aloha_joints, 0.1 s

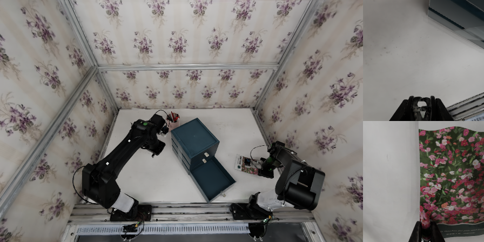R joints -31 85 44 -50 -1 -100, 188 -405 32, 0 5 -100, 94 -35 -1, 8. L joints -25 87 80 -75 0 6, 262 180 181, 14 -5 -99, -52 -85 -3, 28. Camera -133 49 889, 65 0 -76, -1 -100 0
[-0.444, 1.520, 1.397, -1.305, -0.006, 0.111, 0.31, -0.540, 1.489, 0.769, -0.879, -0.021, -1.739, 0.09]

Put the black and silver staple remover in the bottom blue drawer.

[-0.447, 1.470, 1.394, -1.298, 0.019, 0.109, 0.16, -0.540, 1.489, 0.769, -0.879, -0.022, -1.739, 0.00]
